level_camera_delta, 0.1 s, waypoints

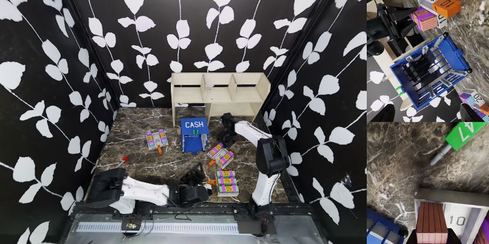R 243 821 492, -16 99 6, 65 15 -74, 31. L 65 732 301, 30 32 90, -54 83 -12, 74. Camera 883, 1 77 64, 100 -1 0

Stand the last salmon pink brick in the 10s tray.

R497504494495499492485 L500499500500498500501
